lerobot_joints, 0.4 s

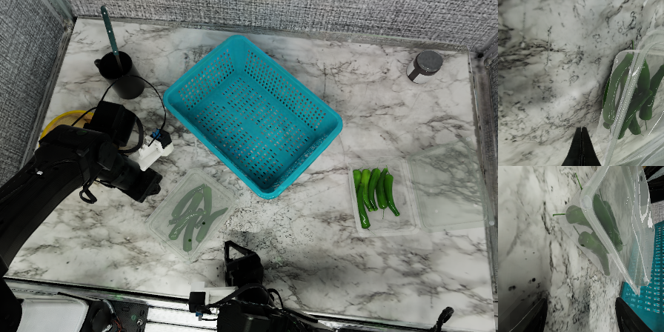R joints 80 96 32 21 32 -40, 150 41 36, 63 52 -58, 66 4 75, 64. L joints -6 97 63 -57 17 19, 278 227 58, -4 -29 -96, -42 -87 28, 0. Camera 148 -3 756, 28 3 -96, 11 -99 0
{"right_j1.pos": 80.0, "right_j2.pos": 96.4, "right_j3.pos": 31.9, "right_j4.pos": 21.1, "right_j5.pos": 32.0, "right_j6.pos": -40.1, "right_grip.pos": 70, "left_j1.pos": -6.2, "left_j2.pos": 97.2, "left_j3.pos": 62.9, "left_j4.pos": -56.7, "left_j5.pos": 17.0, "left_j6.pos": 19.0, "left_grip.pos": 0}

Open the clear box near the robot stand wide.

{"right_j1.pos": 79.7, "right_j2.pos": 96.0, "right_j3.pos": 33.0, "right_j4.pos": 23.4, "right_j5.pos": 33.2, "right_j6.pos": -39.9, "right_grip.pos": 71, "left_j1.pos": -6.2, "left_j2.pos": 97.2, "left_j3.pos": 62.9, "left_j4.pos": -56.7, "left_j5.pos": 17.0, "left_j6.pos": 19.0, "left_grip.pos": 0}
